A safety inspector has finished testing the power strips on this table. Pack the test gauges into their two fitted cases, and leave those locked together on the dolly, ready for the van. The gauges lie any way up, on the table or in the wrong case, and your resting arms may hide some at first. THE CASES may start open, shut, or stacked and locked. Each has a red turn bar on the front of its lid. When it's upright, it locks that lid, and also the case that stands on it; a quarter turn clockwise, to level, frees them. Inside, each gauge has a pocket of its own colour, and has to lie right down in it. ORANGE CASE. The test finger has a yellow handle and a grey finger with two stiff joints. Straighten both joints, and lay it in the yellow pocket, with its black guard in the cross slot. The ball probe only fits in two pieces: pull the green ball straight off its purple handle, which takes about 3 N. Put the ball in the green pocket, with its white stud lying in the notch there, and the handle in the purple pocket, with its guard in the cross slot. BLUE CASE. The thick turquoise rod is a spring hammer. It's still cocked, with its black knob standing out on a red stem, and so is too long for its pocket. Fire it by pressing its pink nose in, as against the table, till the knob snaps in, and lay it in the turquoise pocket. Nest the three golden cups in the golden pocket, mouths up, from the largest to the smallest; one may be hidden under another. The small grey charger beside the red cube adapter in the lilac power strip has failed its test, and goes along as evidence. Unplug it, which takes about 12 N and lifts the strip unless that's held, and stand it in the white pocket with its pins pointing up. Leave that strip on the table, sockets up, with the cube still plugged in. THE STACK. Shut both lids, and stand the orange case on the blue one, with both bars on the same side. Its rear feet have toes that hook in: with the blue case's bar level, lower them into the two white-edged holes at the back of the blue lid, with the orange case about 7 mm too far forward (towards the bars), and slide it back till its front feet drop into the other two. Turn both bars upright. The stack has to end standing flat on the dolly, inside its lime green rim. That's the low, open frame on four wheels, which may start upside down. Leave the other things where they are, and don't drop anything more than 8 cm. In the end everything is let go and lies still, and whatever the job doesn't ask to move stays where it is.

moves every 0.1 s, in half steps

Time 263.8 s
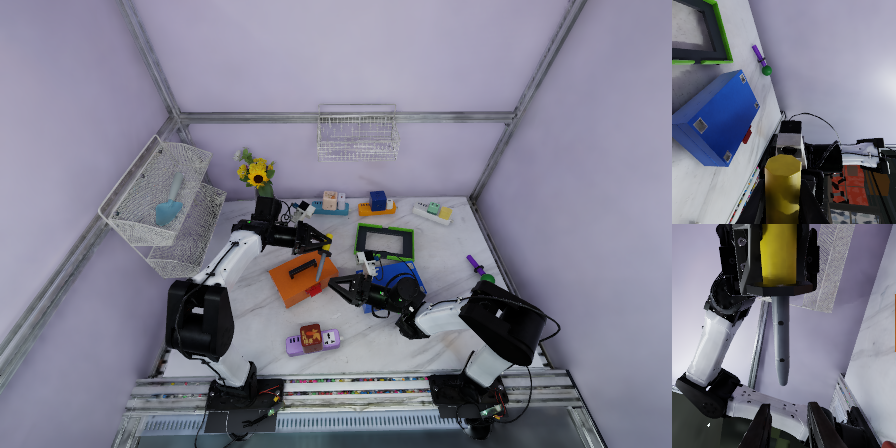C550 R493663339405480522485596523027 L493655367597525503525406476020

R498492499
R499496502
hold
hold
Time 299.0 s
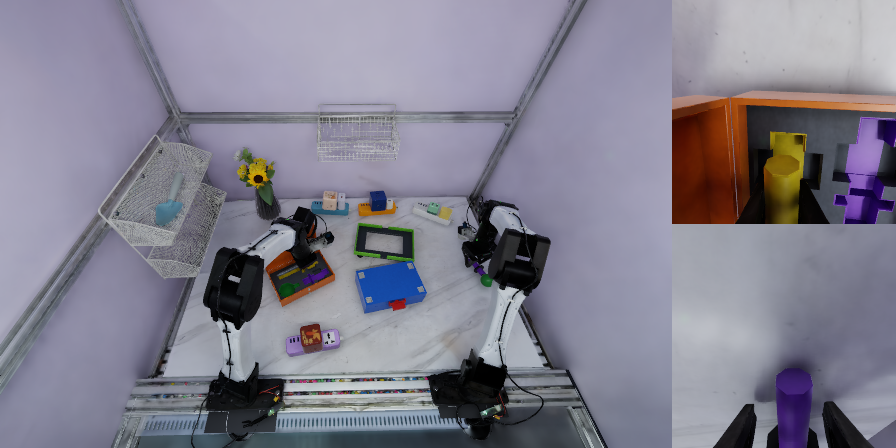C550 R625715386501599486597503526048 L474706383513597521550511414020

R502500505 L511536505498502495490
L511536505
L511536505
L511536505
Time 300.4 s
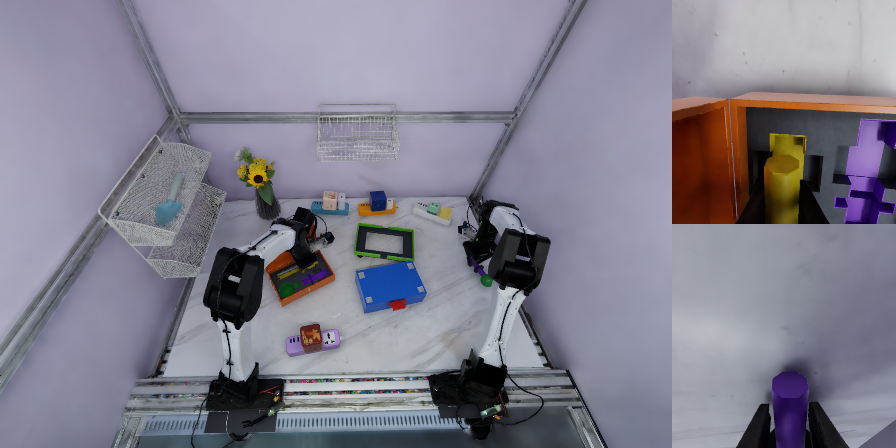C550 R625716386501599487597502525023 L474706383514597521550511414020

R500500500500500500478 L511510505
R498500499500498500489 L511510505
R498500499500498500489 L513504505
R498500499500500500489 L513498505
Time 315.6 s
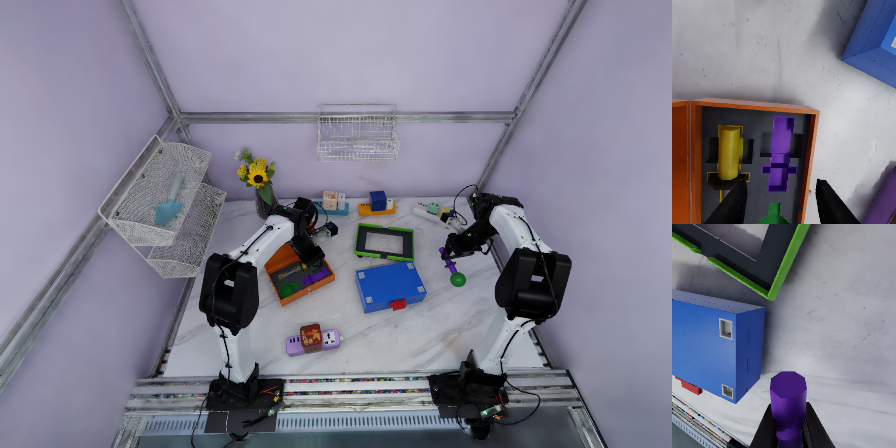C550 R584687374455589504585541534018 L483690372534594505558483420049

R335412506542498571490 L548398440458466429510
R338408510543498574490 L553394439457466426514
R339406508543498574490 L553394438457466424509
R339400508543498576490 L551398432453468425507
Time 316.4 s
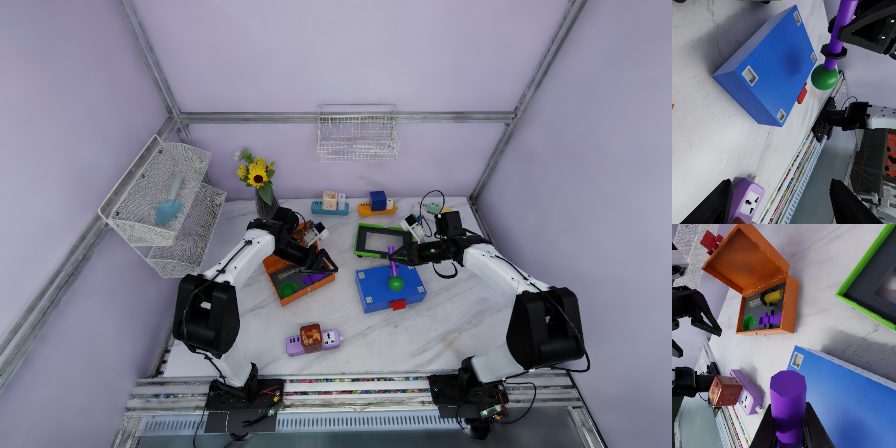C550 R537676368415548520551571548018 L495673354583555491549420465066

R349366510549494581490 L523424490487486458500
R348354507553494582490 L515440506498494473500
R341346498556494585490 L507458503501498481500
R376362497551494571490 L503466499502500486500
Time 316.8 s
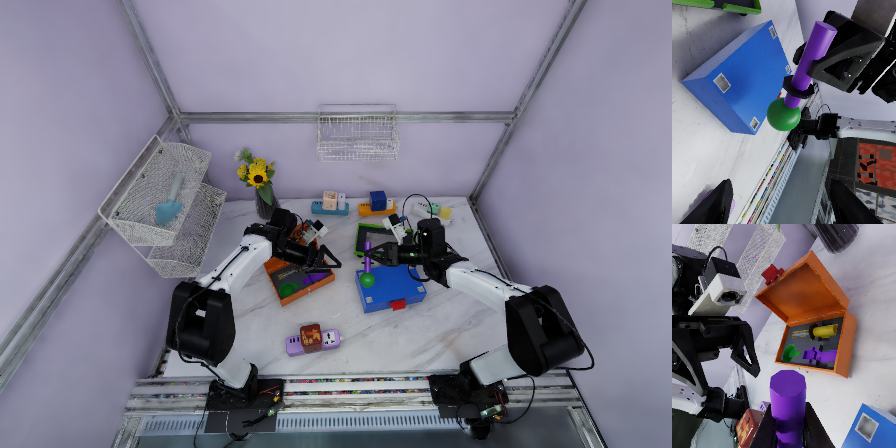C550 R517669367405522523531576557018 L497668355589546493542414471066

R415384502542498556490 L501468498503500488500
R457402504533502541490 L500474496504500491500
R488410508529504529490 L499480497504500495500
R501424509526504521490 L499488497
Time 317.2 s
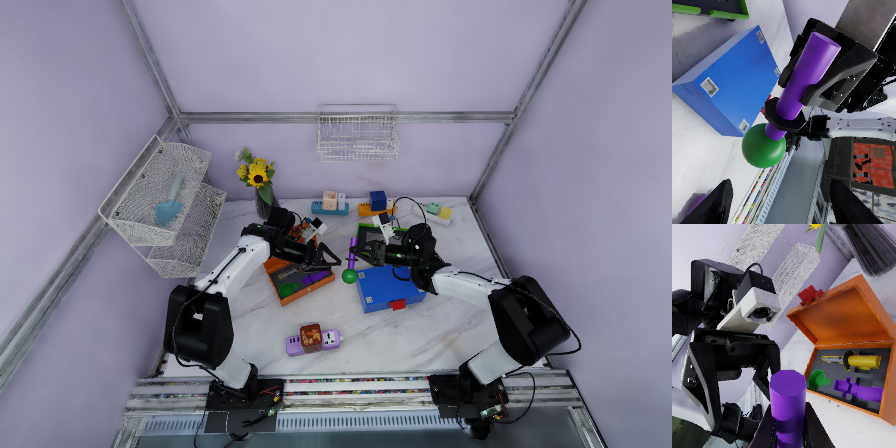C550 R508663367403506522519576563018 L497664354591542493538413470066

R500440504522502515490
R501448503520502515490
R501450503521500513490
R502456501519500512490
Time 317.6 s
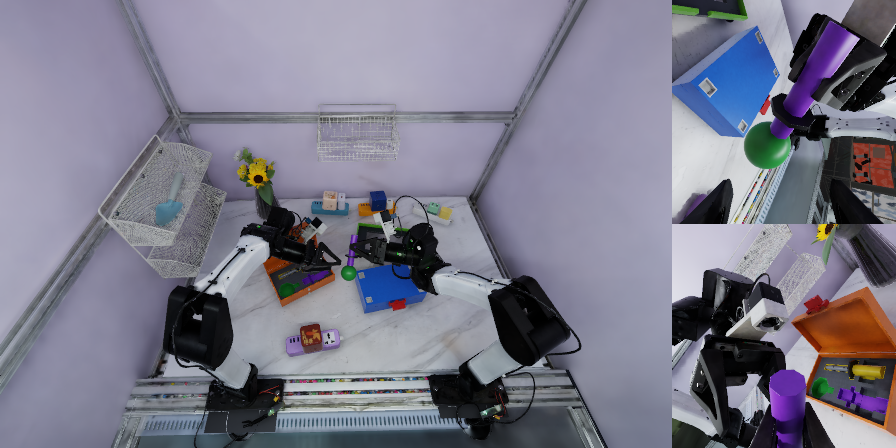C550 R508659367403502523517574565017 L497664354591542493538413469066

R502464501516500509490
R503472499510500506490
R503482499507500503490
R503488499
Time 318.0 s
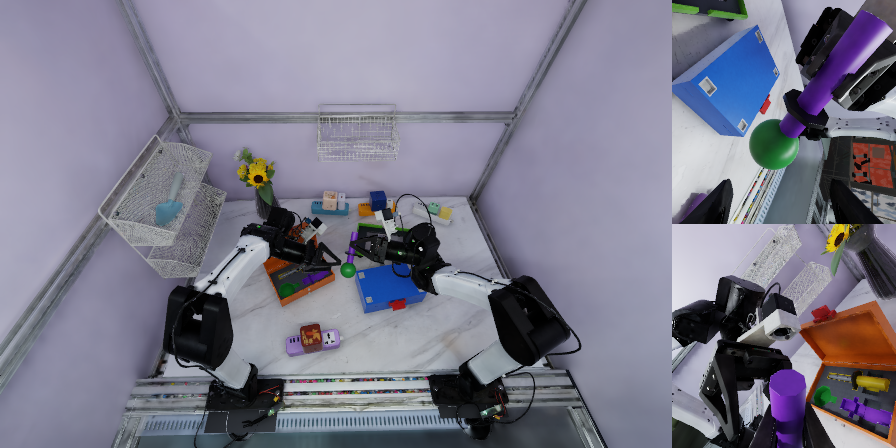C550 R508657368403498523515571569018 L497664354591542493538413470066

R503492499
R501492498
R501494498
R501494498
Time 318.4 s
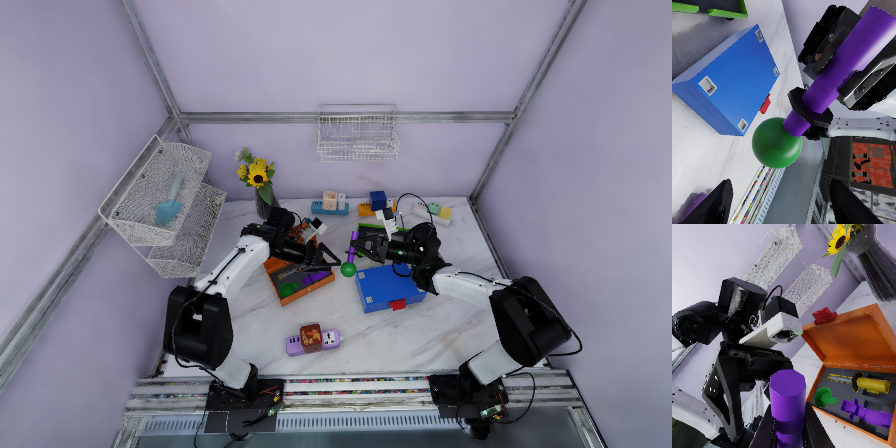C550 R508656368403498523515571569018 L497664354591542493538413470066

hold
hold
hold
hold
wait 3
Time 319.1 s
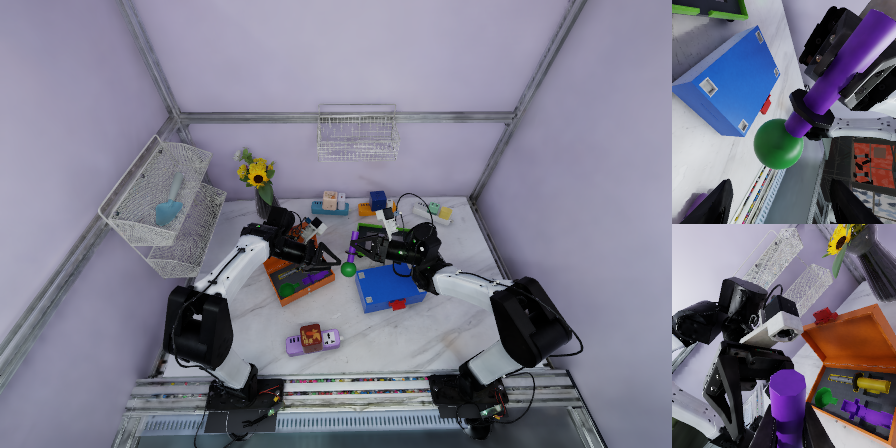C550 R508656367403498523515571569018 L497664354590542493538413469066

hold
hold
hold
hold
L517512500509502499500
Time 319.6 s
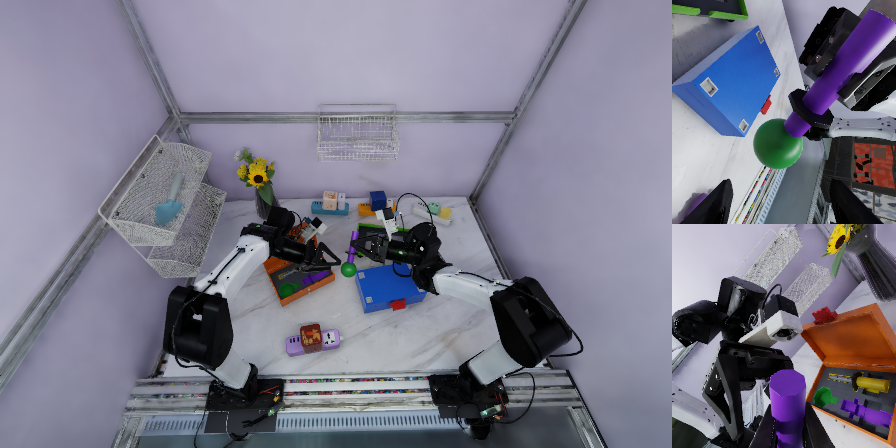C550 R508656367403498523515571569018 L497664355590542494538413469066

L530520499516502498500
L540528497519502497500
L538524492514502497500
L534510496514502497500
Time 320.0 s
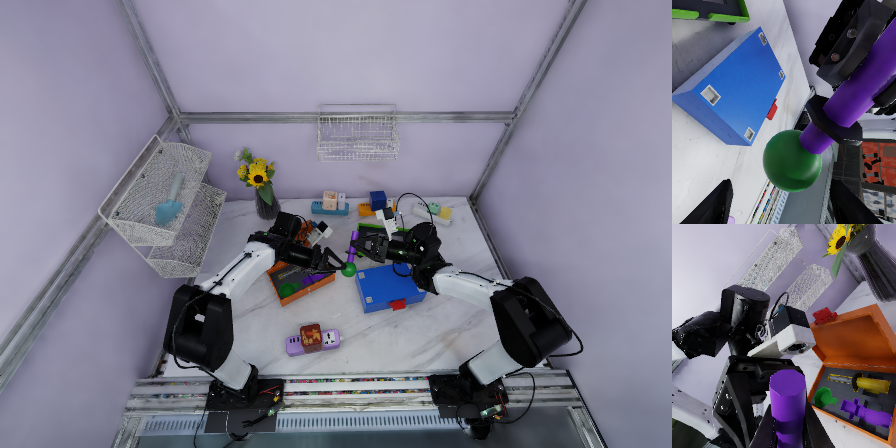C550 R508655368403498523515571569018 L501668355590543495538415464066

L528500501512500496500
L525502497508500497500
L525506493
L523508490
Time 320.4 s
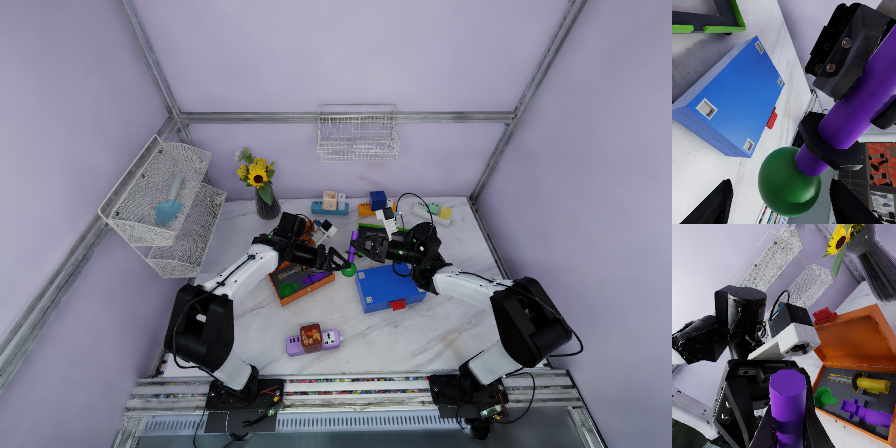C550 R508655368403498523515571569018 L505669356591542497537416460066

L523510490
L522512489
L517508490
L513508490
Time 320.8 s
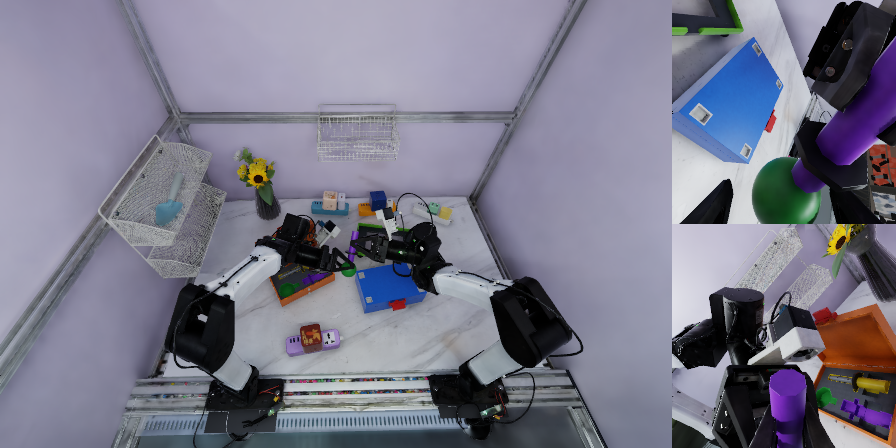C550 R508655368403498523515571569017 L507669356591541497537416459066

L508508490
L506508490
L507510488
L507510488
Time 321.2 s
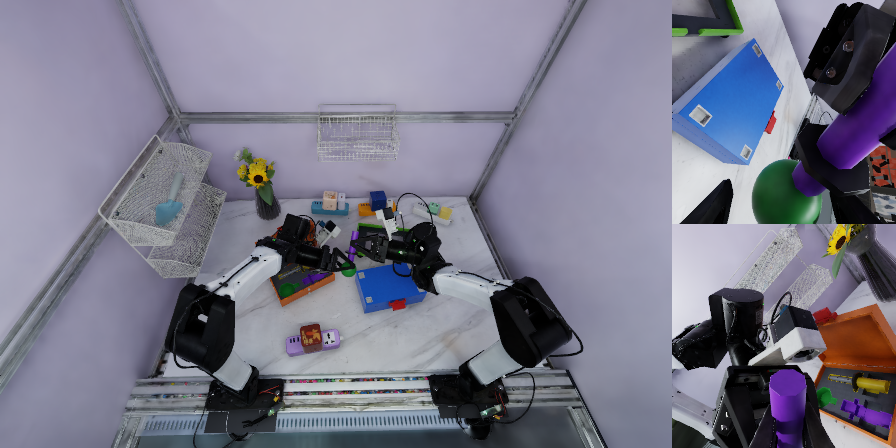C550 R508655368403498523515571569018 L507670356591541497537416460066

L505506489
L502500494
L501496498
L501496498
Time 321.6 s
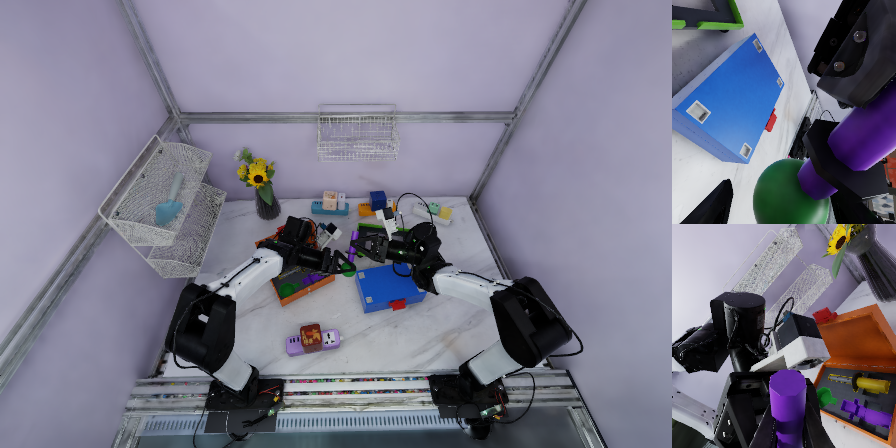C550 R508655368403498523515571569018 L508671355591542497537416460066

L501496498
L501496498
hold
hold
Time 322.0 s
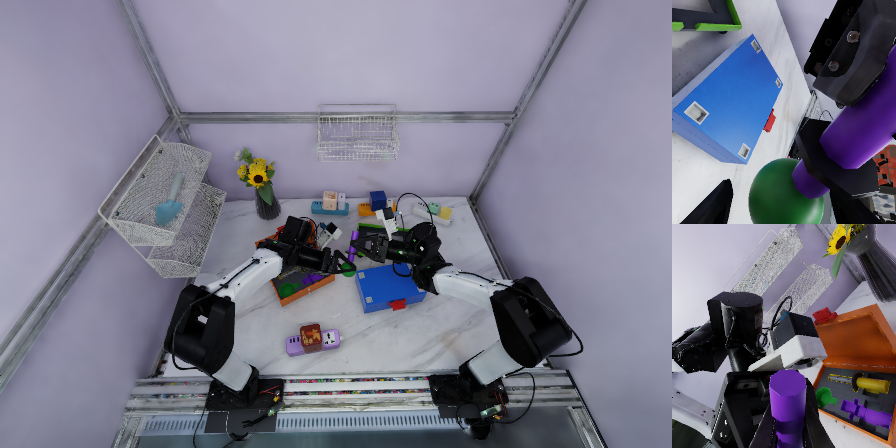C550 R508655368403498523515571569018 L508670355591541497537416460066

hold
hold
L498500499500500500464
L498500499500500500464
L498502499500500500480
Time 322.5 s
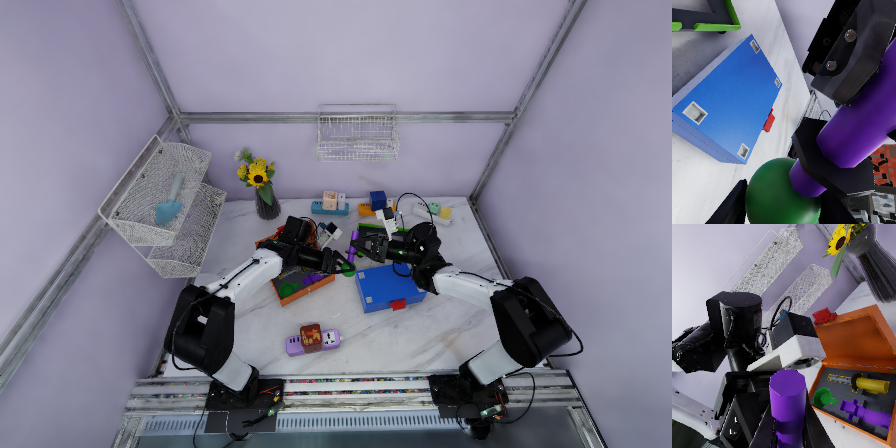C550 R508655368403498523515570569018 L508670354591541497536416460045

L498502499499500502486
L498502499499500502486
L498502499499500502486
L498502499493498501490
L499502497487496501490
L499500497482496501490
L500500496476494501490
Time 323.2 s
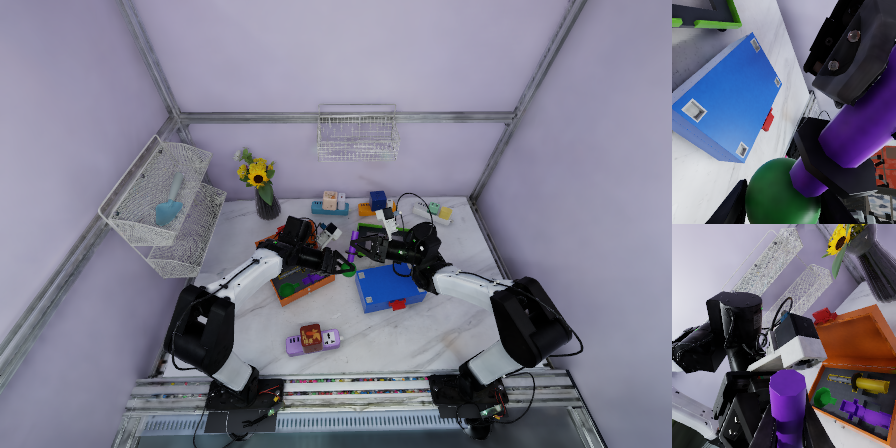C550 R508655368403498523515570569018 L508670354591541496537415462045

L499500497480496501490
L501500498485496500490
R502494505501502503490 L500506496486498503490
R504486510505506504490 L499510493486498503490
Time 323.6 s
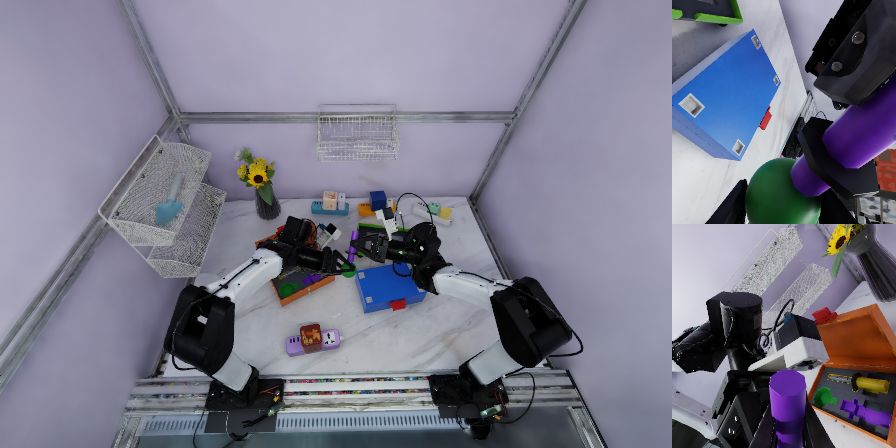C550 R508656368403498523515571569018 L508670354591541496537413466045

R505480515507508505490 L497516490483498504490
R508474518509510506490 L498522488483500506490
R508474518510510506490 L498522488483500506490
R509468521512512507490 L497526486480500507490
R511464526512514507490 L497528486480500507490
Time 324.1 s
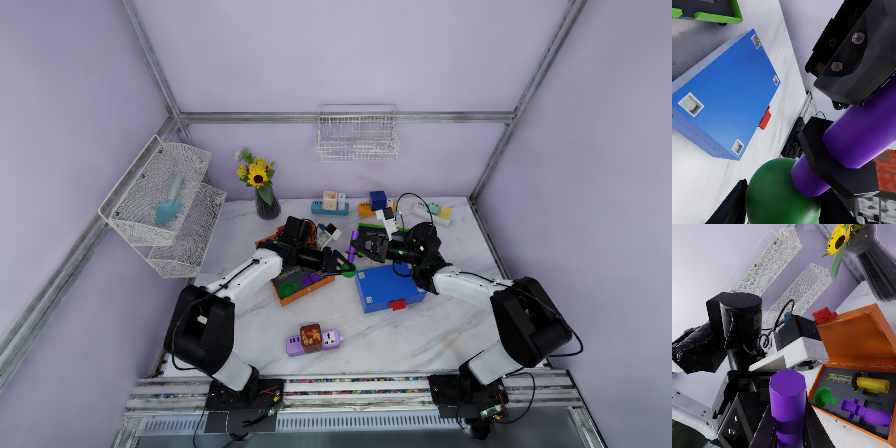C550 R508656368403498524515571569018 L508670354591541496537413467045

R512460529514514508490 L498530484479500509490
R513458531514514508490 L497534481480500507490
R508468523511510505490 L498530484485500505490
R505488515504508502490 L499524491488500502490
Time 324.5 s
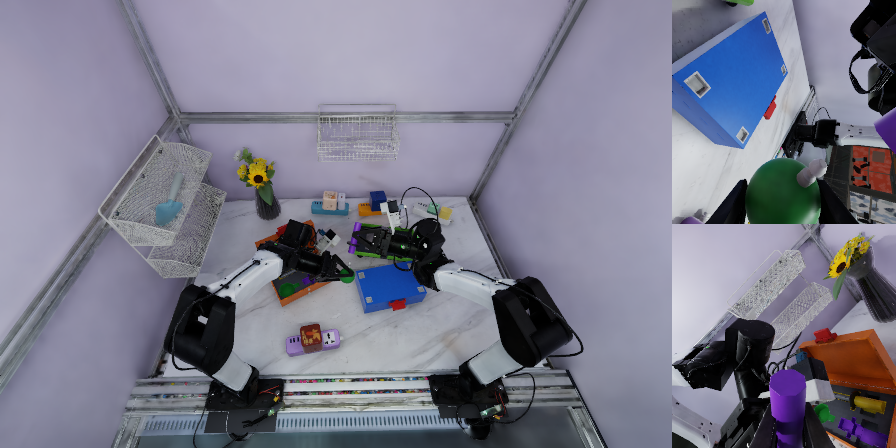C550 R510649371404493527515567573018 L507674351590544493541412474045

R503498510 L503512497493500501490
R503502508 L504504500
R503504508 L504504500
R503504508 L504504500
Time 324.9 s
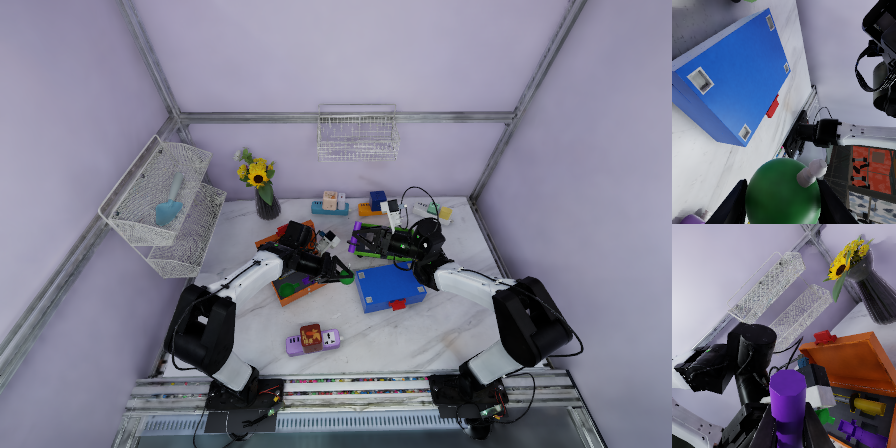C550 R510649371404492528516567573018 L507674351589544493541413474045

R503504508 L504504500
R502504505 L504504500
R500504504 L504504502
R501504503 L502504501
